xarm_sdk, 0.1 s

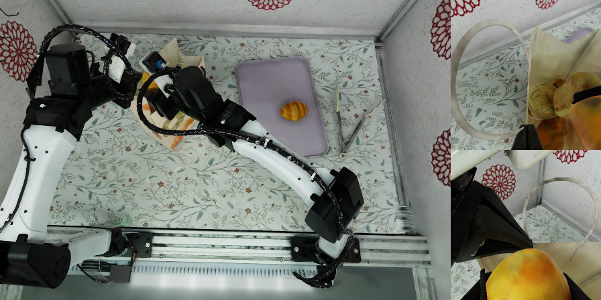R 376 172 284, 53 77 -35, 82 -57 -2, 59. L 401 221 275, 69 -41 -60, -52 -85 -2, 2. Camera 35 1 874, 29 0 -96, 2 -100 1
right.set_servo_cartesian([375.7, 172.4, 283.6, -177.2, -69.4, 52.4])
right.set_gripper_position(544)
left.set_servo_cartesian([401.4, 221.5, 274.6, -178.1, -53.0, -33.2])
left.set_gripper_position(15)

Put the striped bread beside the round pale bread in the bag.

right.set_servo_cartesian([380.3, 172.1, 296.0, -178.4, -74.1, 53.5])
right.set_gripper_position(493)
left.set_servo_cartesian([401.4, 221.5, 274.5, -178.1, -53.0, -33.2])
left.set_gripper_position(0)
